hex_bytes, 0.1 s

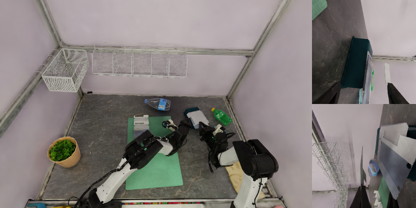R 314 765 532, -26 8 96, 2 100 -8, 0. L 232 810 557, 42 23 88, 17 -97 17, 70. Camera 881, 4 75 66, 100 -6 0

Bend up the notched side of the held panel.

800800800800800800FFF81E8587A08AA7A0868000
